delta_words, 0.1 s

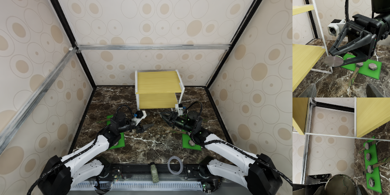R 104 631 382, -83 16 53, 23 97 6, 39. L 24 616 343, 93 12 34, 33 10 -94, 62. Camera 876, 1 77 64, 100 -1 0

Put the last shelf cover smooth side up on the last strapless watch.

R left 1 up 32 near 8 tipaway 3 ccw 1 tipleft 9 close 4 L right 13 up 33 away 7 tipaway 5 ccw 1 tipright 5 open 1
